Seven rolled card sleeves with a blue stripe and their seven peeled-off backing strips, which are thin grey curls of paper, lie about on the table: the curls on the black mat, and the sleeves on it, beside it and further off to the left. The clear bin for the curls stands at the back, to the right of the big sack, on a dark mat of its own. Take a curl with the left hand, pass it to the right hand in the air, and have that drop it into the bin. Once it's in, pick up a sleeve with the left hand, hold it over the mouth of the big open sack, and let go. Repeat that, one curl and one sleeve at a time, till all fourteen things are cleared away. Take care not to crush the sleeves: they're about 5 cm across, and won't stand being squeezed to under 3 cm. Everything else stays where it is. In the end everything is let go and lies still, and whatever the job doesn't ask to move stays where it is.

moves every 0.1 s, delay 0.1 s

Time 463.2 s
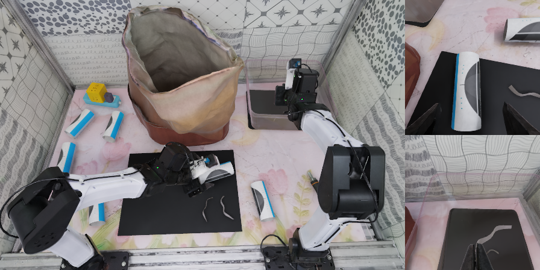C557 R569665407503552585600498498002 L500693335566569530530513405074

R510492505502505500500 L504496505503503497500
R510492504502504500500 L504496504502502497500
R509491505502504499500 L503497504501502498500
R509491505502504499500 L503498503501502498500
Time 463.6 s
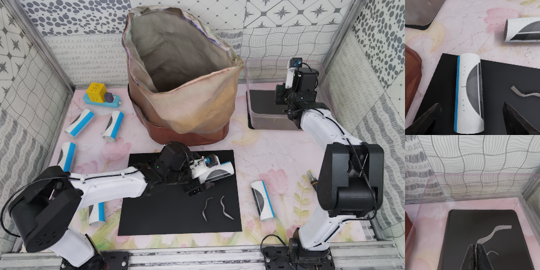C557 R570665408504552586600499496002 L500693336567568531528515405074

R508493504502503499500 L502498503
R506497502 L502498502
R503501500 L501498501
hold
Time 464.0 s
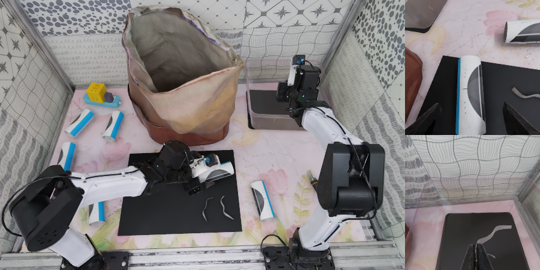C557 R572663409507550586600498493002 L500692336568567530527515405074

hold
hold
hold
R499500500500500500540 L503500506501498499500
R499500500500500500540 L507500511502497497500
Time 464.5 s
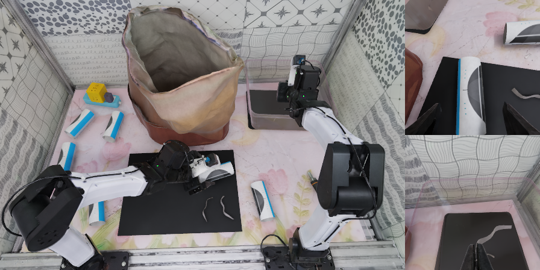C557 R572663409507550586600498493010 L501692337568567530527516405074

R499500501500500500526 L512509515503496497500
L514518516502496497500
L514526513501496499500
L513530510499497501500
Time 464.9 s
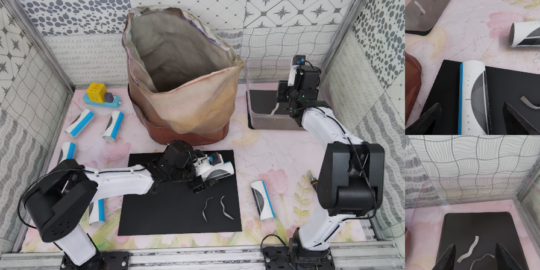C557 R572664409508551586600498493044 L504697340569565531528516405074

L510522507
L507514504500498501500
L504505502
L503501501
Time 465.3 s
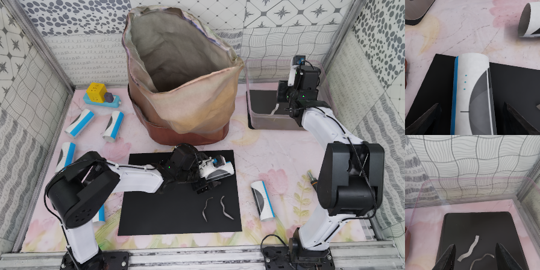C557 R572664409508551586600498492044 L506705342568567531528515405074

hold
hold
L500502500
L500503500
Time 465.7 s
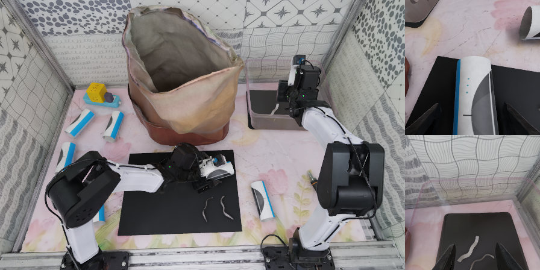C557 R572663409508550586600498492044 L506705343568566532529516405074

L500503499
L500502498
hold
hold
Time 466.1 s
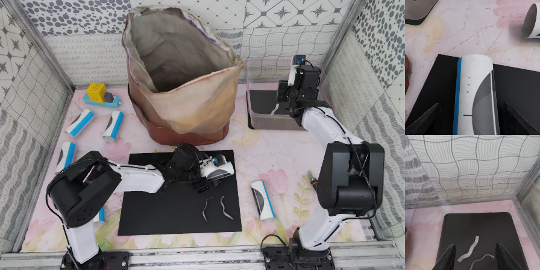C557 R572663409508550586600498492044 L506705343567567533530516406074

hold
hold
L500500499500500500465
L499500499500500500465
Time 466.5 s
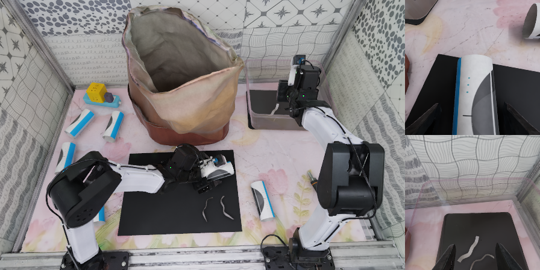C557 R572663409508550586600498492044 L506705343567567533530516406067

L499500499500500500481
L498502498
L498502498
L498503498
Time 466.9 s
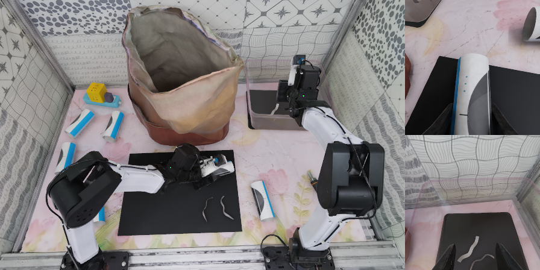C557 R572663409508550586600498492044 L507705343567566533530516406041

L492502494497500503500
L487501490495501505500
L481488489496499504500
L476475490498496503500
L482460489502496499500
L489450490505496496500
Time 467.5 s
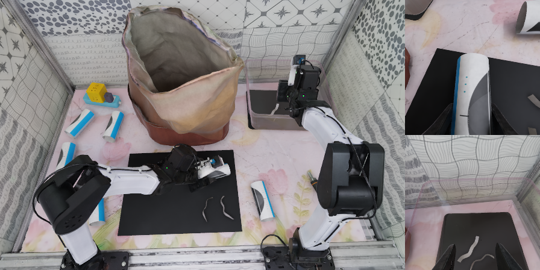C557 R572663409508550586600498492044 L503701340565569532531515406041

L495458491505498496500
L498470489504499497500
L498487493
L497496496
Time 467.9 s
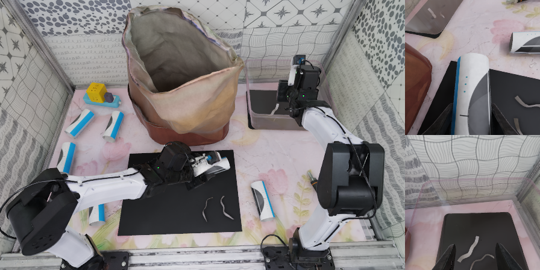C557 R572663409508550586600498492044 L502688337567564537534519408041

L497498499
L497496500
L498495500
L498495500
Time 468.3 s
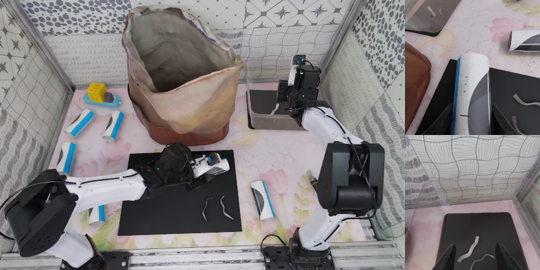C557 R572663409508550586600498492044 L501689336566565537534519408041

L499495500
L500497500
hold
hold
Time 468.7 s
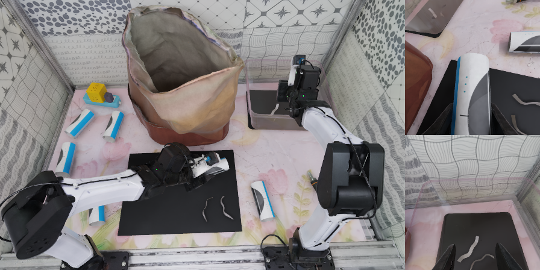C557 R572663409508550586600498492044 L501687336567564538534519408041

hold
R498499493 L496495499500497500500
R497499487500499500500 L492490497500493501500
R494501469500498500500 L490472488501492499500
R491501451500497500500 L490457480503493498500
R487497434502495500500 L490440478503495495500
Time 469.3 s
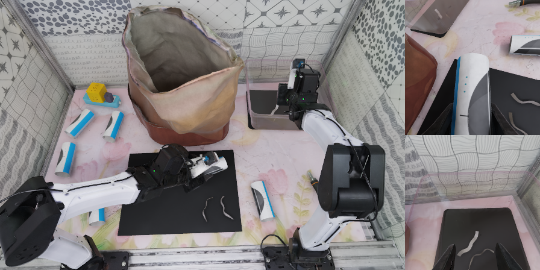C557 R572667405508553584600497492044 L500682334566563542539520410041

R485492427504495500500 L490432480502497494500
R483496423504494500500 L490426488501497493500
R481502422503493500500 L491419493502498492500
R482509423503493500500 L488417498502497491500
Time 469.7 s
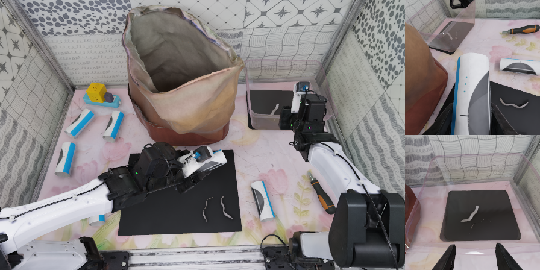C557 R570666381506552585600498494044 L498658328571553547543521412041

R482514423502493500500 L485418500502496491500
R484515435502493500500 L483419503502495491500
R486514446503493499500 L482419505502494490500
R489512464502495499500 L479420513502492490500
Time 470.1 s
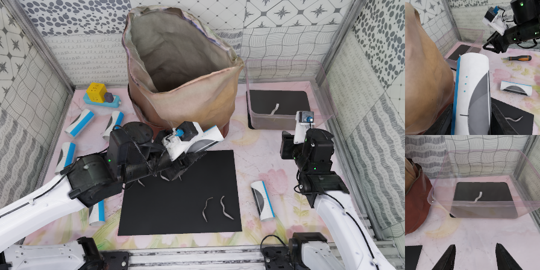C557 R567667358502546589600499499044 L494629327576540551548519414041

R491513474501495499500 L476421520501490489500
R493512485499496499500 L474429536501487489500
R496512491498497499500 L476439548500486490500
R496512494497497499500 L476457564498483492500
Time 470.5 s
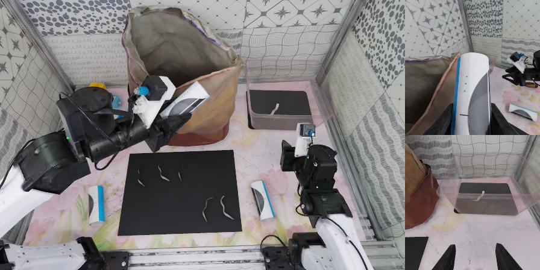C557 R566667352500542591600499501044 L486600334574525563561516422041

R496511495498497499500 L478467572497483492500
R496510495498497499500 L479479579497483492500
R496510495498498499500 L481486584498483491500
R497508496 L487501585498484491500
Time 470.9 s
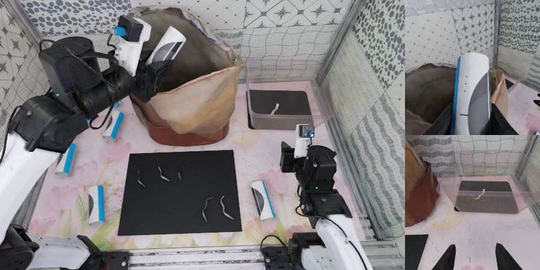C557 R565668351499543590600499502044 L476589358560520578578510438041

R498504497 L493510586498485491500
R499501498 L499520575498487493500
L502523567499488494500
L502520548500492496500
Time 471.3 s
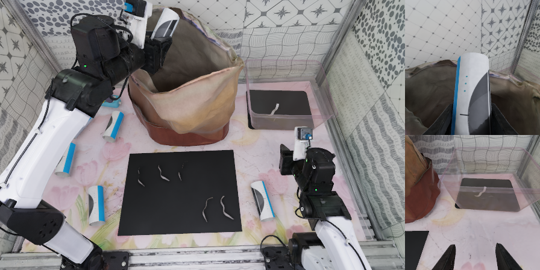C557 R565670350498544590600498503044 L473597383548523585587502450041

L502513535501494497500
L499501522503496498500
L498493514504497498500
L498491511504498498500
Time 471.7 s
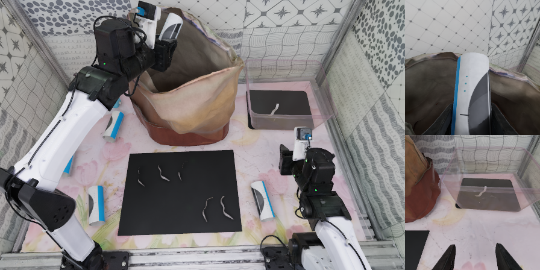C557 R565670350498544590600498503044 L474604391544525586589499455041

L498491510504498498500
L498493510503498498500
L498494510503498499500
L498496509
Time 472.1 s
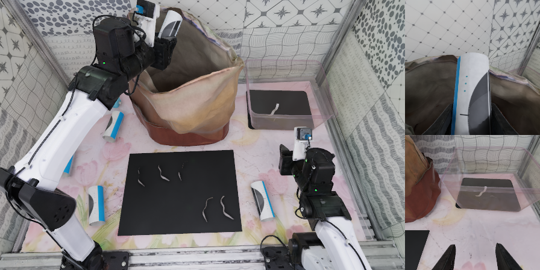C557 R565670350498544590600498503044 L474603392544523587590499455041

L499499506
L500501503
hold
hold
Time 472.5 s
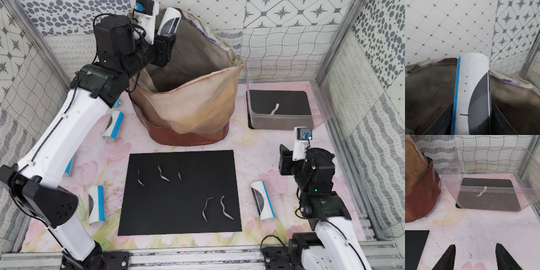C557 R565670350498544590600498503044 L474602394542522588590499457041

hold
hold
hold
L500500499500500500525
L500500499500500500525
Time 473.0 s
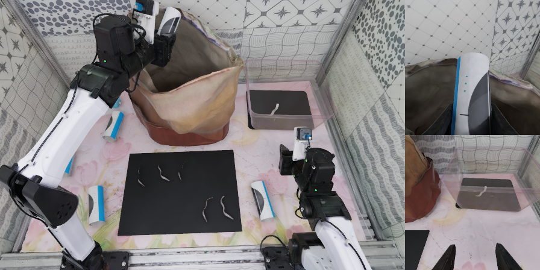C557 R565670350498544590600498503044 L474602394542521588590499457046

L500500499500500500515
hold
hold
hold
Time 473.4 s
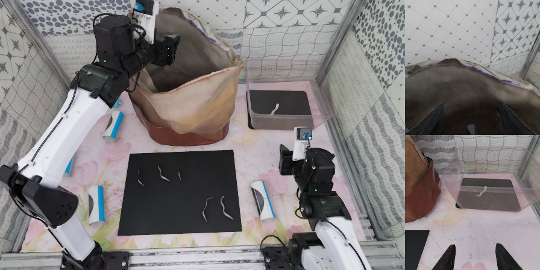C557 R565670350498544590600498503044 L474602394542521588590499457066

hold
hold
L493507495494500500500
L485513490489499499500
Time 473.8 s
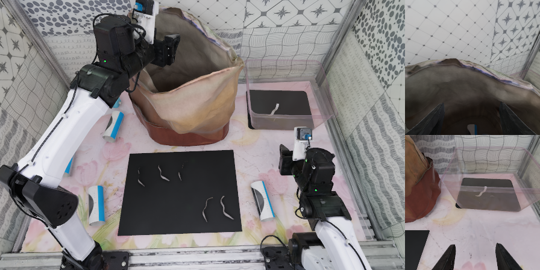C557 R565670350498544590600498503044 L474602394542521588590499457066

L466517480484496498500
L450515471482494497500
L437514457481492497500
L432515450481491496500
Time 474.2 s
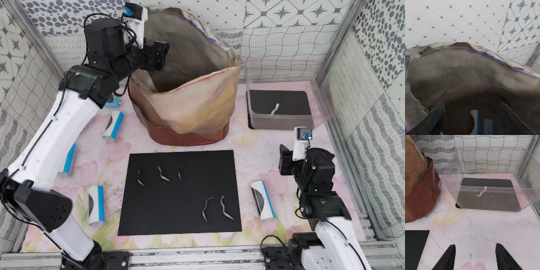C557 R565670350498544590600498503044 L463607391537532587593493463066

L434525446480490497500
L437536447479489497500
L445549450477487498500
L452556453477486498500
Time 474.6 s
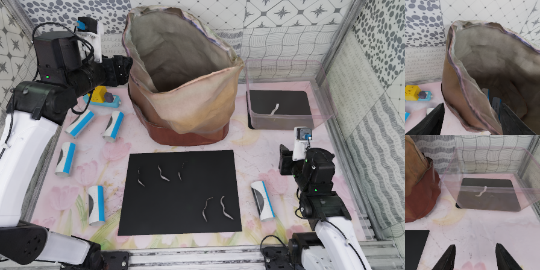C557 R565670350498544590600498503044 L441610375525544586597486479066

L467567459476487498500
L477574463476486499500
L489581468476488500500
L496584471476488501500
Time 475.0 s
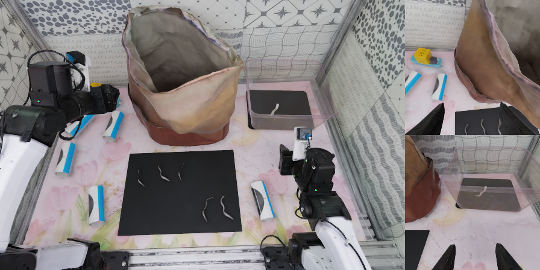C557 R564670350498544590600498503044 L431629363516561578598481495066

L502583472477489501500
L506581472478490501500
L506579473479489501500
L506578475481488502500
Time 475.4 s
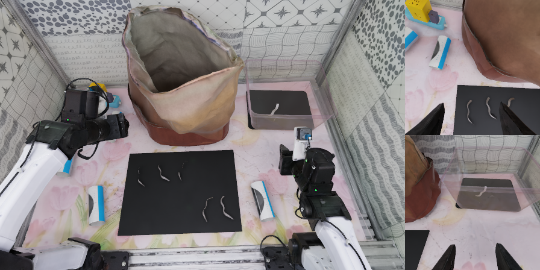C557 R564670350498544590600498503044 L432656355508579561598483509066

L507580476480488503500
L508583475479488504500
L507575475480490506500
L507567475482492506500
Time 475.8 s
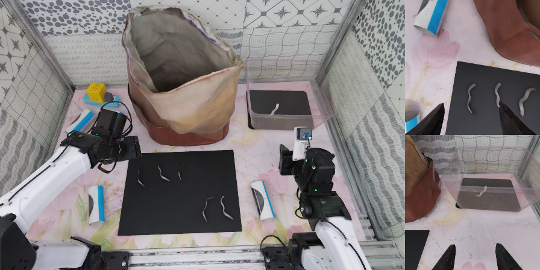C557 R564670350498544590600498503044 L436681347502591542597489520066

L505549480486495506500
L502536483489497506500
L499521487493498505500
L497512489495498504500
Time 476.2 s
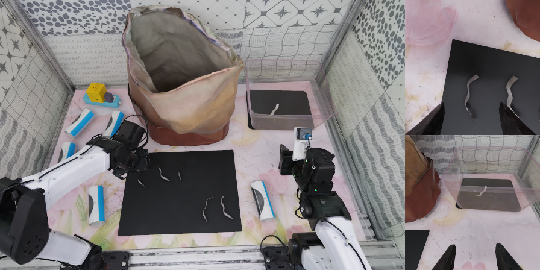C557 R564670350498544590600498503044 L439696344497595530597495525066

L495508489495498503500
L494508489495499503500
L494508488495499504500
L495508488495500504500
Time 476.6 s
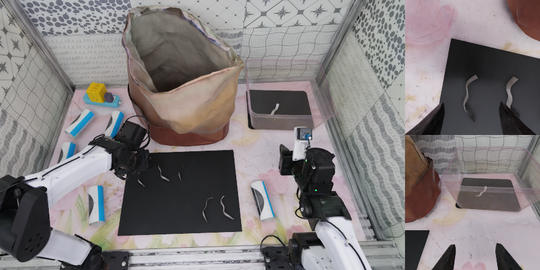C557 R564670350498544590600498503044 L439696344497595530597495526066

L494507488495499504500
L495506490496500503500
L497503493497500502500
L498502496
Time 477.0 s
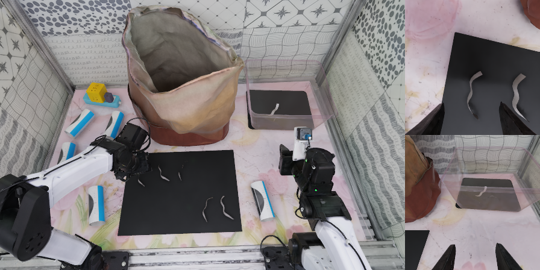C557 R564670350498544590600498503044 L438698341494596527596499526066

hold
hold
hold
hold
L503502508503500498469
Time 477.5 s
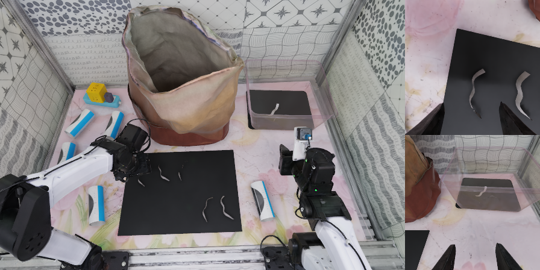C557 R564670350498544590600498503044 L438698341493596526596500526066

L505505514505500497469
L504516517505500498483
L503525517504500498500
L500527511501500499500
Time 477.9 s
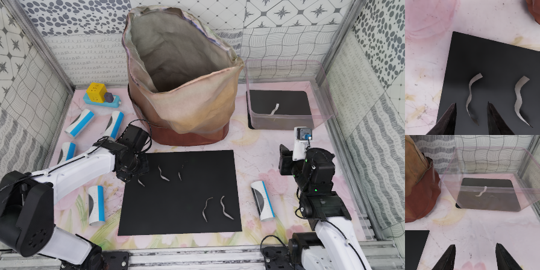C557 R564670350498544590600498503044 L439703342494596527596499526036

L497524508500500500500
L497514507
L498508507
L499503506
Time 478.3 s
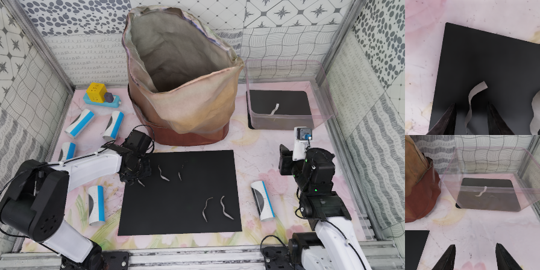C557 R564670350498544590600498503044 L438710342492597525596501527036

L499500506
L498500505
L498500505
L498500505
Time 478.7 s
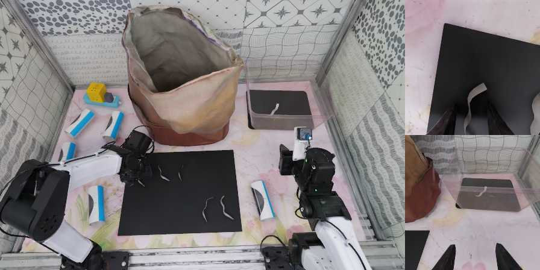C557 R564670350498544590600498503044 L438710343493596526596500527036

L498500504
L499500503
hold
hold
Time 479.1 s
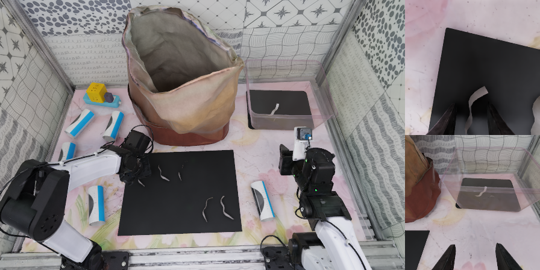C557 R564670350498544590600498503044 L438710344493596527596499527036

hold
hold
hold
R495503497499496499500 L501500500499500500470
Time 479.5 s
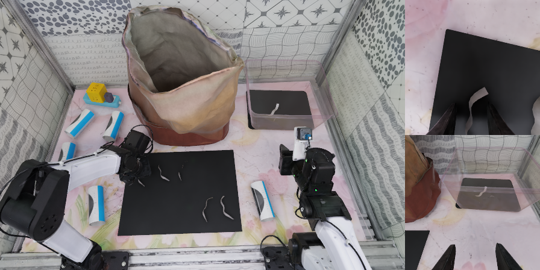C557 R564670350498544590600498503044 L438710344493596527596499527036

R490506494497493499500 L501500500499500500470
R480508489496488497500 L501500500499500500485
R471511484496483496500
R462511479496478495500
